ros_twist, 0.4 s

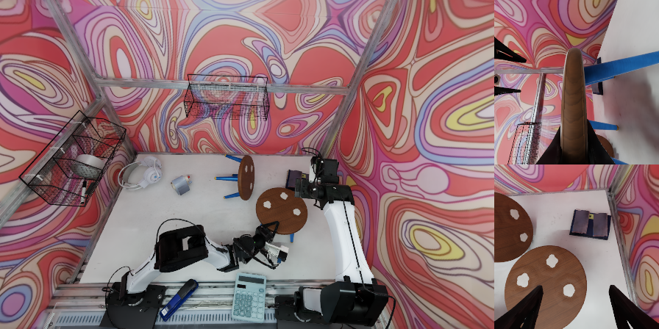R 361 -307 273, 64 0 -77, 0 -100 0, 80. L 269 -199 125, 74 -68 1, 1 0 -100, 20. Camera -117 -80 915, 67 2 -74, 7 -100 4

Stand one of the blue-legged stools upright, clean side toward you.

right_twist: {linear: {x: 0.000, y: 0.000, z: 0.000}, angular: {x: 0.00, y: 0.00, z: 0.00}}
right_gripper: {position: 0.080}
left_twist: {linear: {x: 0.000, y: 0.001, z: -0.001}, angular: {x: 0.01, y: 0.00, z: 0.00}}
left_gripper: {position: 0.069}
